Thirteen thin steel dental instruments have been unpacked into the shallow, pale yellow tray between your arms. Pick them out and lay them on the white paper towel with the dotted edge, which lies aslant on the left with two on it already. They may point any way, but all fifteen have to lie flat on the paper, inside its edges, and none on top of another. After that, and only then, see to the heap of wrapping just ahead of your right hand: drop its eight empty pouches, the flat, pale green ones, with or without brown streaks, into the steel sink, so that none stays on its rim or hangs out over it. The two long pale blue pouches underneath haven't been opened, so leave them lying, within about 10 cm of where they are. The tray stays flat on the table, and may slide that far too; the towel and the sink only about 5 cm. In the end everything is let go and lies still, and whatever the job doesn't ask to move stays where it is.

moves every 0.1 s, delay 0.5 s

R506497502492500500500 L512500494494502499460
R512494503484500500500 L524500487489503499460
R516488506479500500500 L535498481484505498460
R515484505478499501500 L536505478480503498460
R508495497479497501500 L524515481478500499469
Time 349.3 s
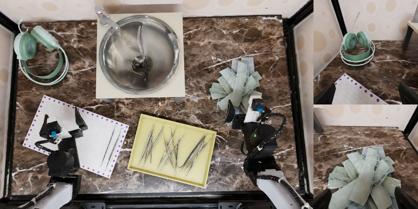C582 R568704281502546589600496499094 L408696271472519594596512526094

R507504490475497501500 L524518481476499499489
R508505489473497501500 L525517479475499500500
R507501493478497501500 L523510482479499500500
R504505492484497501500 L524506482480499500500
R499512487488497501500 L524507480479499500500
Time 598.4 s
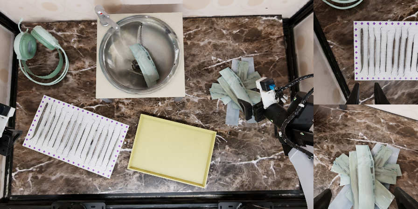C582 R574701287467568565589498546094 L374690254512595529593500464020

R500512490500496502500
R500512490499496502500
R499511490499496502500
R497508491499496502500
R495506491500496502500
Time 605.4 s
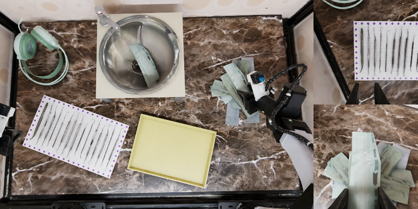C582 R572706294467571562589500546043 L374690254512595529593500464020

R497473510510499501490
R497476510509499501490
R498484508506499501490
R498492505503499501490
R498498502
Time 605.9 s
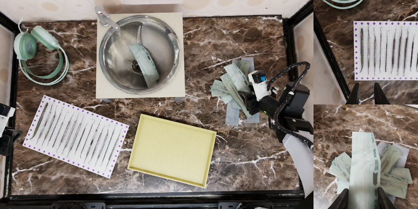C582 R571706292467573560589502546043 L374690254512595529593500464020

hold
hold
hold
hold
hold
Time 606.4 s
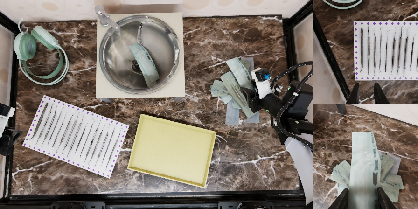C582 R571700295467568565588498547043 L374690254512595529593500464020

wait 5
R494492501
R487482503500501500490
R476465506500503500490
R471452507500505500490
R467445508499507499490
R466447508498509499490
R468464505496510499490
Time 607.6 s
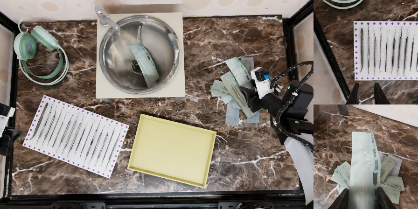C582 R569699296465568565588499548043 L374690254512595529593500464020

R471479503494510498490
R475487502494510498490
R474492506495510498490
R472500509495510497490
R470508510495510497490
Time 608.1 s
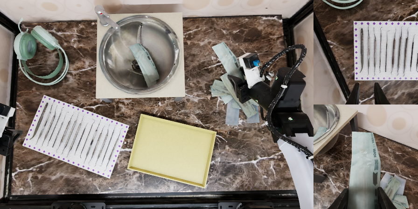C582 R550677302464564568588498548043 L374690254512595529593500464020

R484514508494509497490
R484513509496509497490
R481510511497509497490
R471508513498509497490
R478509509498507497490
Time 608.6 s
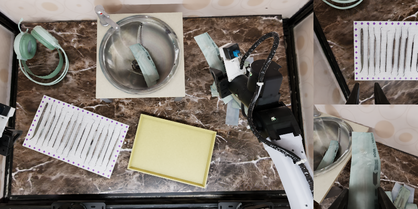C582 R534669304467564569590499544042 L374690254512595529593500464020

R480510510498508497490
R480510512498509497490
R472509515499509497490
R479511510498507497490
R480513509498507496490
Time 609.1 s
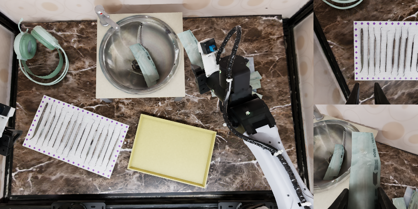C582 R520669306469566568591500542042 L374690254512595529593500464020

R480511511498508496490
R472509514499509496490
R479512509498507496490
R479514507497507496490
R480515510497508496490
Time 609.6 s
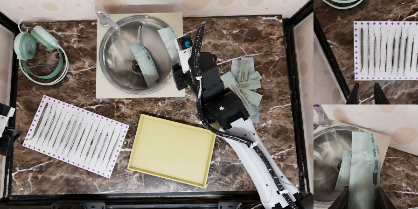C582 R507670308471566569592501539042 L374690254512595529593500464020

R473512514499509496490
R481515508498507495490
R483522505500507495490
R488525507501508496490
R487522511504508497490
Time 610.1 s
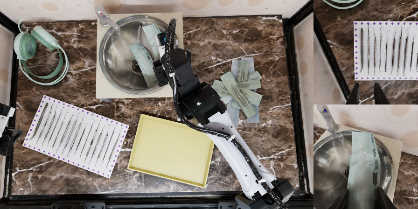C582 R494669312473566570593501536042 L374690254512595529593500464020

R484519512506507498490
R488514512506506499490
R493511512506506500490
R498510513505506500490
R501511512504506499490
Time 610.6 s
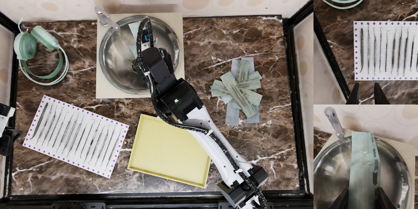C582 R482672314475566571594500533042 L374690254512595529593500464020

R502517510503505498490
R501521509502505497490
R501523508501504497490
R501526507500504497490
R503524507500504497490
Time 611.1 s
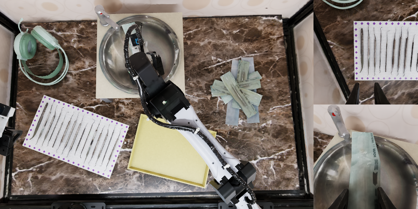C582 R478675315476563574595500531042 L374690254512595529593500464020

R504523506500504497490
R504521506500504496490
R504519505500504496490
R504518505500504496490
R505517505500504497490
